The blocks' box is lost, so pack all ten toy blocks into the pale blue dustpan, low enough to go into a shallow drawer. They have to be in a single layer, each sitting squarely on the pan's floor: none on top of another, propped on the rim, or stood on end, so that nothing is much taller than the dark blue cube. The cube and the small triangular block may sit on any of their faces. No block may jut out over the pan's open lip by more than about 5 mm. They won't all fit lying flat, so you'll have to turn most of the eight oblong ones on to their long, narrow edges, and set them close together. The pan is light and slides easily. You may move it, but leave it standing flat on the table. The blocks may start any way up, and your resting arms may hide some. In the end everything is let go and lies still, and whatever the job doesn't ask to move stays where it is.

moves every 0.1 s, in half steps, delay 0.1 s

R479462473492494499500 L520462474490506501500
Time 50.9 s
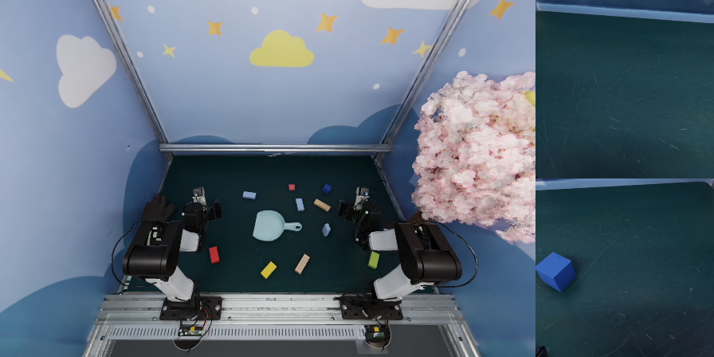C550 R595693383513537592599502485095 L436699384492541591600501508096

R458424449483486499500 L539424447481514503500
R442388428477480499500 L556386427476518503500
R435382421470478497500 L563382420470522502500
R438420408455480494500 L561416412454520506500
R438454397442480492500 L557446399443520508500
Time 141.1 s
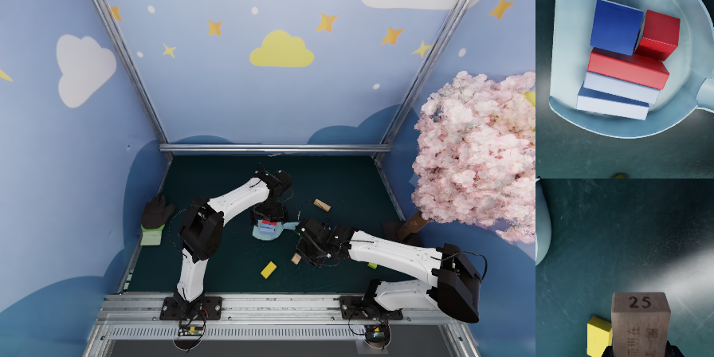C550 R533697328468591526572541444024 L507691351509599491599493514092

R425436548545500567490 L514434437457418482500
R422430548547500568490 L515436436457416482500
R422426545548500570490 L519434437459416480500
R422420545551500573490 L524434439460416479500
R427416541547498568490 L519442446464426481500
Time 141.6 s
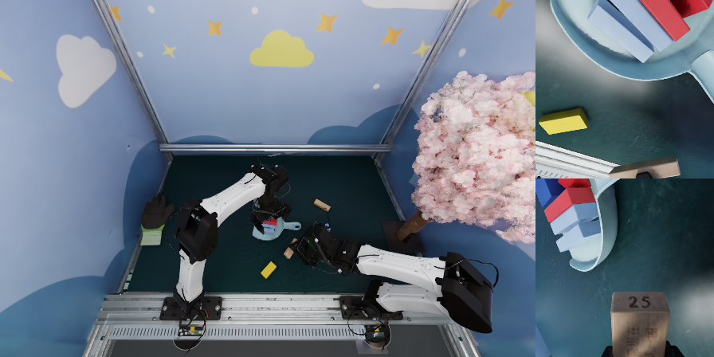C550 R526697333445572543556570456024 L510682345526594479579492561092

R432412538542498562490 L513458451467438484500
R444416531532498549490 L509474465474460488500
R458422521525498537490 L506482473482476492500
R467432514518498529490 L504486480489488494500
R474444510514498522490 L501488480492494494500
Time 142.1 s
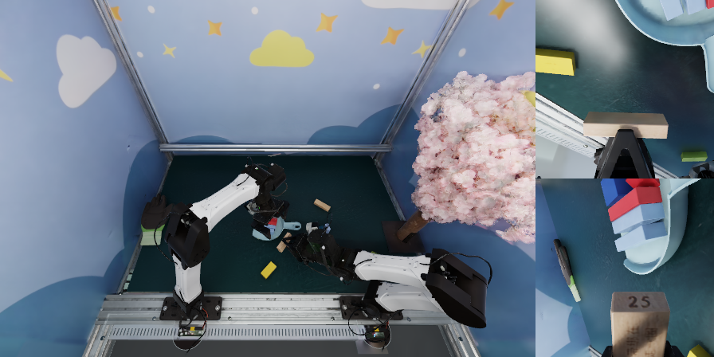C550 R520693337434554552542584466024 L512678341536590476560497580092

R478452506512498519490 L500488482495498494500
R480458504510498518490 L498488480495498494500
R484464503508498515490 L497488484
R489472502506498510490 L499490490
R493480501504500507490 L500494494
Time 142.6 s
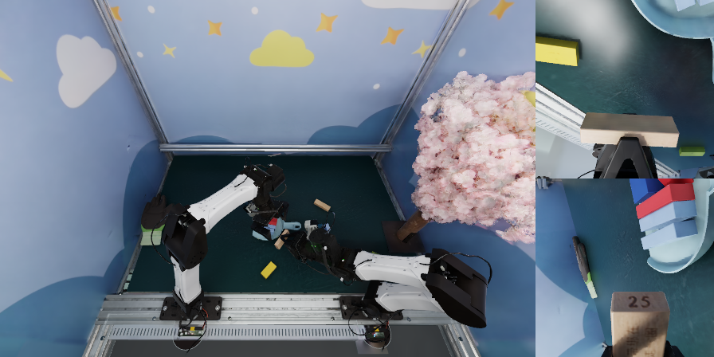C550 R518689338430548553537588469024 L512677339538589475558498581092

R494486500
R497490500 L499504499
R500494503
R501496501
hold
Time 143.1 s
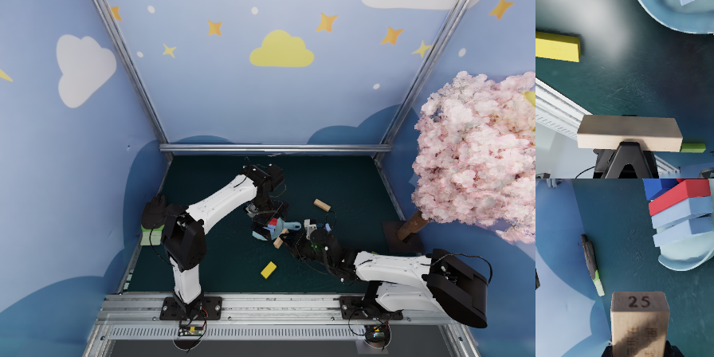C550 R517687338429546554535589470024 L512677339539589474558498581092

hold
hold
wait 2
L507516496500502500500
L515530492501504499500
L518540490
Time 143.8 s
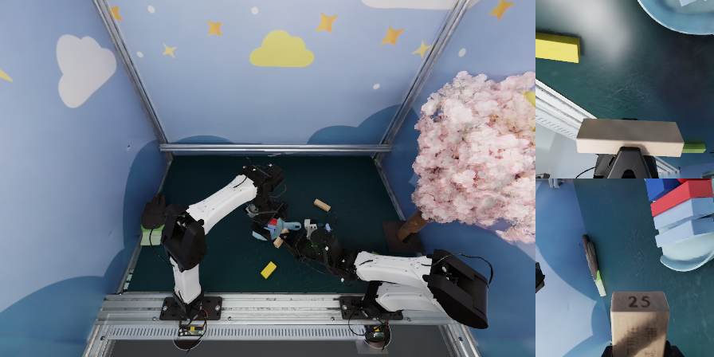C550 R517687338429545554534589471024 L512679339538589474558498581092

L522538491
L523528493
L523522496
L519516497
L514512498
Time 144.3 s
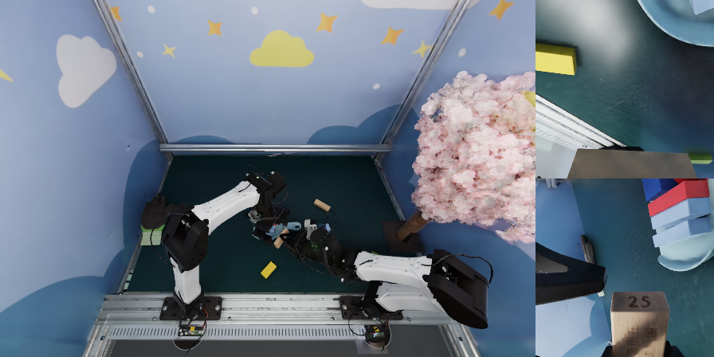C550 R518687338429546554535589470024 L514685337539589474559498581092

L511508498
L509504495
L506504495
L506504495
L506504495
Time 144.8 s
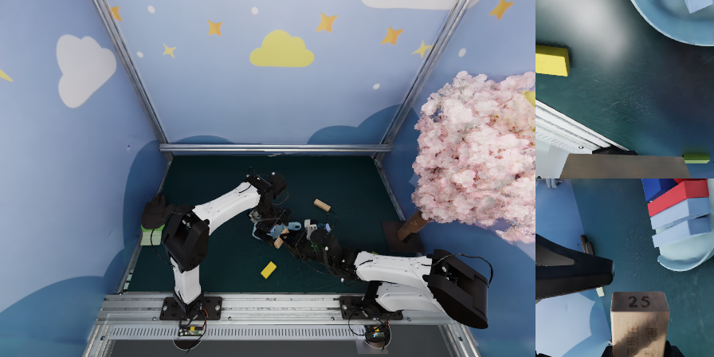C550 R518687338429546554535589470024 L515685338539588475559497581092

L506502495
L503502497
hold
hold
hold
L499502501500500500472
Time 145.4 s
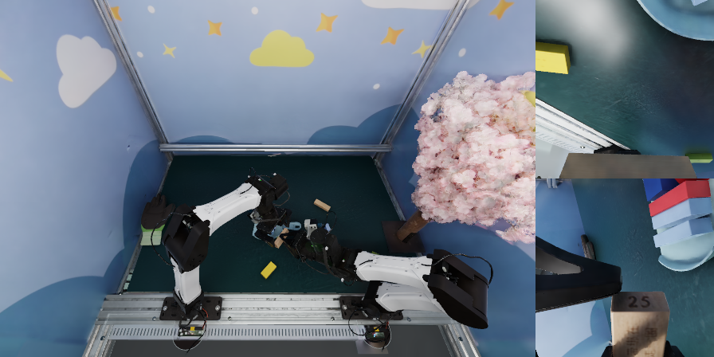C550 R518687338429546554535589470024 L515685337539588475559497581092

L500502500500500500472
L500502500500500500485
L500502500499500501492
L500502500500500500492
L500502500500500500492
R500500500500500500517
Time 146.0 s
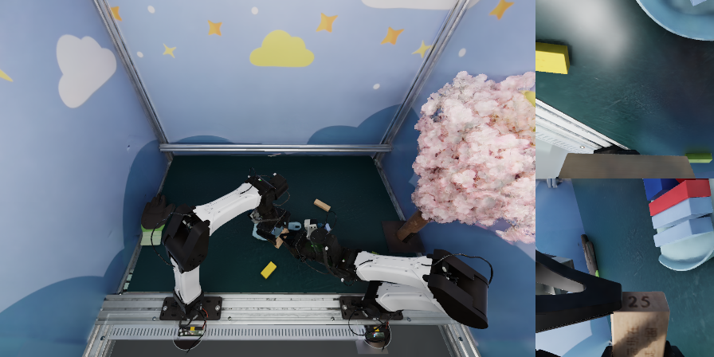C550 R517687338429546554535589470024 L515685337539588475559497581074

R500500500500500500517
R500500500500500500513
hold
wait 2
R512496492 L497502503
R522488483 L494504505
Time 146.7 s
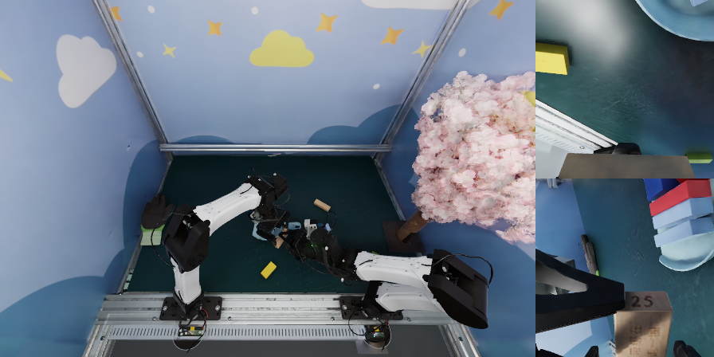C550 R518687338429546554535589470039 L515685337539588475559497581074

R537482473 L488506508
R547488466 L484510512
R567498473496500490515 L472510525502494509490
R585526478490500477515 L465506542508486515490
R622554481483500459509 L454504560511478525490
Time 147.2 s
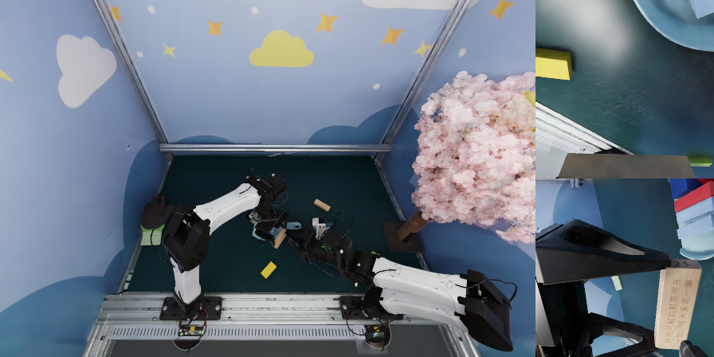C550 R524677335427539556529592474050 L514687338539589475558498581074

R643566475479498449500 L446504575514470531490
R655568464475494442500 L441508584515464535490
R653564456471490440500 L434516585515462538490
R648562447468484440500 L431524582513460539490
R643570438463480440500 L431528579513460539490
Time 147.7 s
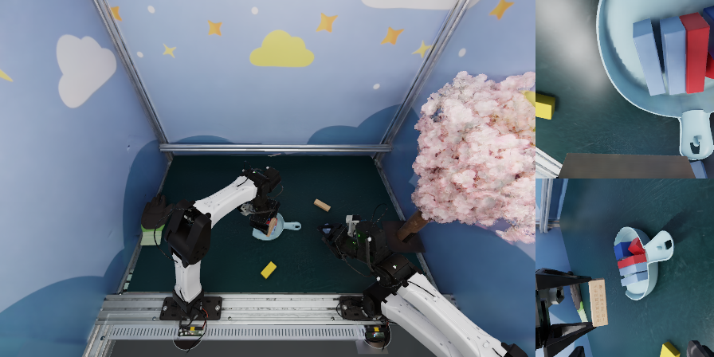C550 R559678338451560563549579462055 L504690352525596489541500591074

R633568430461476441500 L436532575513464539490
R625562430462474442500 L440536571513466536490
R620562434461472441500 L454532554510474526490
R618562441464474438500 L465526539507482517490
R614568447465478430500 L479520527506490510490
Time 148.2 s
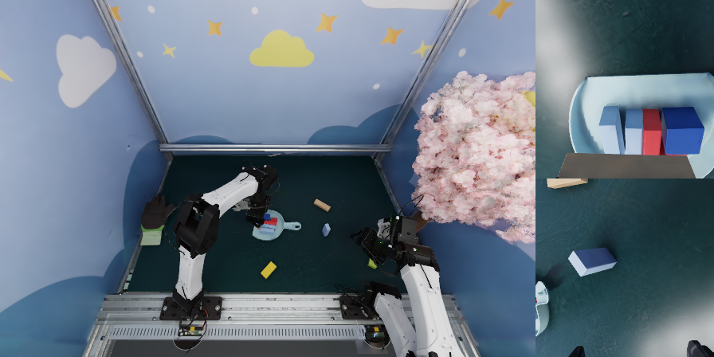C550 R588686333480584551569549446055 L496697362509600497525501597074

R615574455464482423500 L486522520505494506490
R593570463469488429500 L488524513502496506490
R578570468470496439500 L487526509500496506490
R550548478480498459500 L487520509500496506490
R531528486487498477500 L488514508500498506490
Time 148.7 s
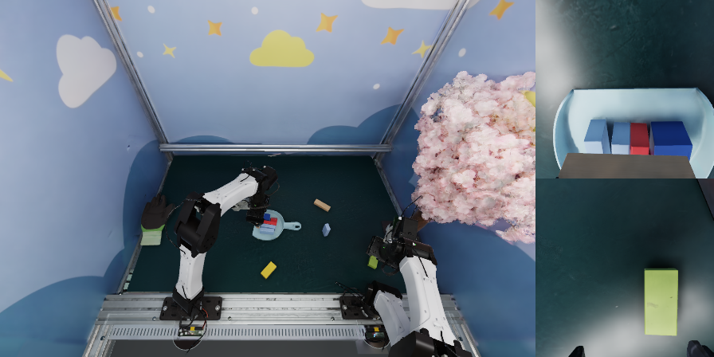C550 R606696328517592535584505446055 L495699364507600500523499597073

R515518490492500488500 L487512506500498506490
R504518489492498497500 L487510506500498506490
R498520486492498499500 L487510506500498506490
R495520486491498502500 L487510506500498506490
R494518487491498502500 L488508505
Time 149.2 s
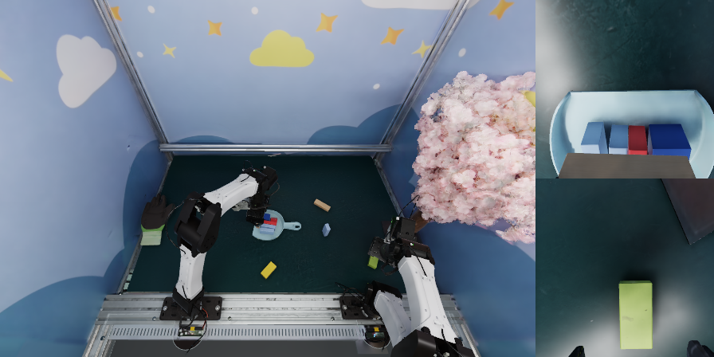C550 R608697328522591534584499446055 L494700365506600500522499597073

R495512491494498502500 L490506504
R496508493 L496502501
R496504496
R497502497
hold
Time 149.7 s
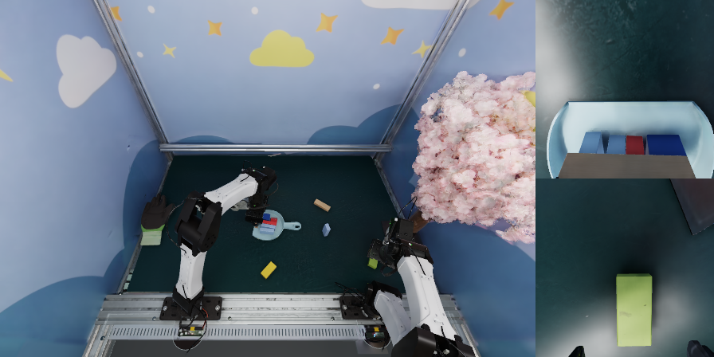C550 R608698327522592531584498446055 L493701365505600500522499598073

hold
R500522500 L496506498
R500542503 L493510501503500497490
R504556507 L490516501
R507552517 L494512505
R510538526510500499500 L504506510506500495490
R511528530511500498500 L511506509506502495490
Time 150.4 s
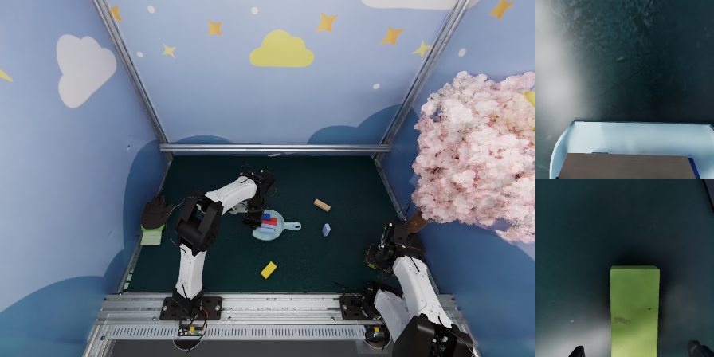C550 R607708325520594527585497447055 L491705364504600498520501598073

R510518529511500498500 L514512507506502495490
R510514526510500499500 L517516504504502496490
R509506522510500499500 L518518503
R505500517510500499500 L520520501
R503496516507500499500 L517518501
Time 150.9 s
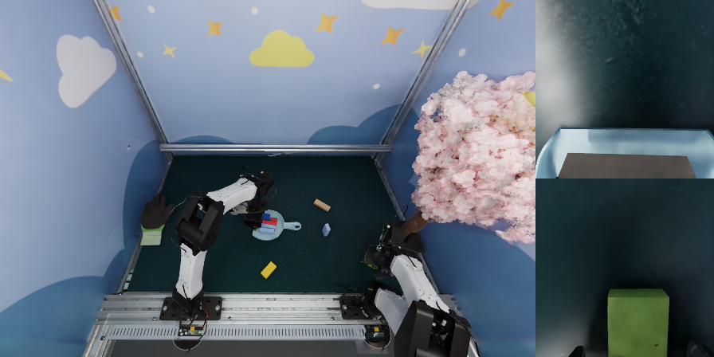C550 R608713327521594529585497447055 L492708365505600500520499598073

R502496511 L516518500
R502496509 L516512500
R502496509 L513508499
R502496509 L513504499
R501498507 L511502498
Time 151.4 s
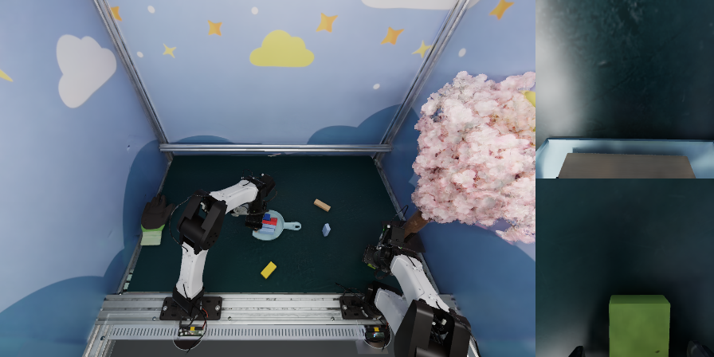C550 R608713328521593530585498447055 L492711366505600501520498598074

R501498504 L511502498
R500498503 L510500496
L510500496
L510500496
L506500498
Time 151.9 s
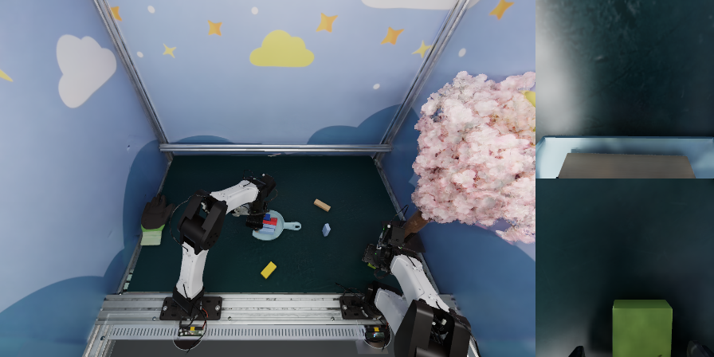C550 R609713328521593531585498447055 L494711366506600501521498598074

hold
hold
hold
R500498500500500500464 L500500500500500500514
R500498500500500500464 L500500500500500500506
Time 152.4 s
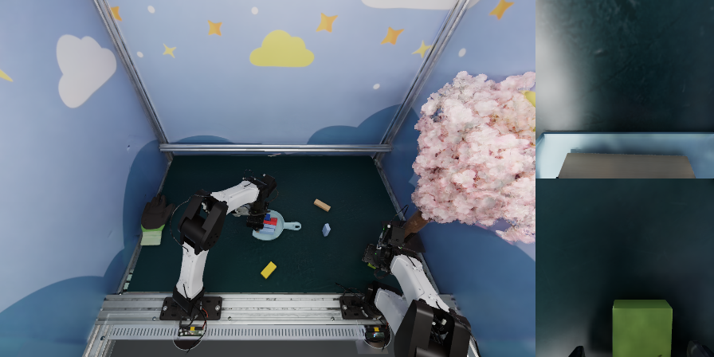C550 R609713328521593531585498447039 L494711365506600502521497598076

R500498500500500500480
R500500500500500500491
R500500500500500500491
R500500500500500500491
hold
R499478496 L497494500
R496456493 L497488500
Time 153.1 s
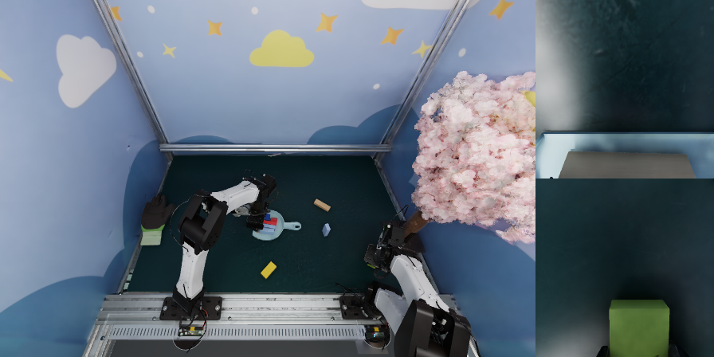C550 R608713328521593530585498447028 L494711365506600502521497598080

R494426490 L494478500
R492406485 L494468500
R468428482502504509490 L496448501
R443460481504506520490 L498428504
R409482484512510532490 L501412507
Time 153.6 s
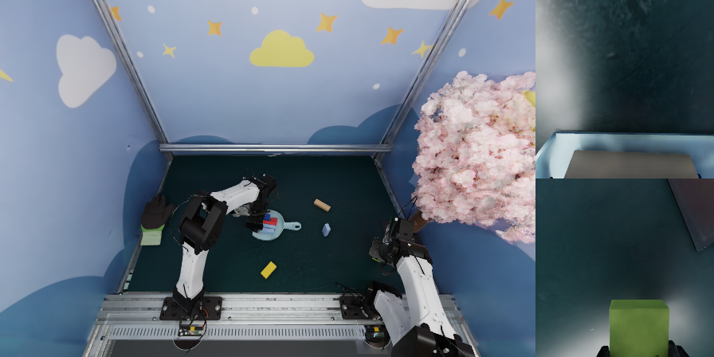C550 R606697329520591537585502448028 L493709365504600500521500598080

R391478492520516541490 L498404504
R379472502528522547490 L505406488502510496500
R382472505531530550490 L512410474500520494500
R386474510529534551490 L524408455498536491500
R397478516531542550490 L539404439497548487500
